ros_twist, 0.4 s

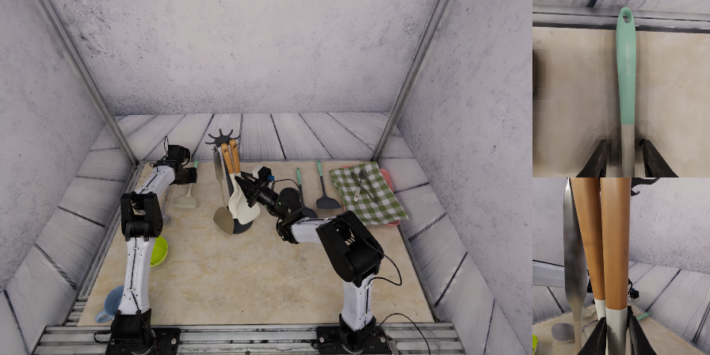R 409 25 271, 56 78 26, 81 -59 0, 16. L 631 281 16, 53 -7 -85, 0 -100 9, 30. Camera -148 -54 891, 67 0 -74, -1 -100 0

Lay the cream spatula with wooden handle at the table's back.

right_twist: {linear: {x: -0.041, y: -0.050, z: 0.027}, angular: {x: -0.42, y: 0.29, z: 0.01}}
right_gripper: {position: 0.000}
left_twist: {linear: {x: -0.002, y: 0.003, z: -0.003}, angular: {x: 0.01, y: 0.02, z: 0.00}}
left_gripper: {position: 0.031}
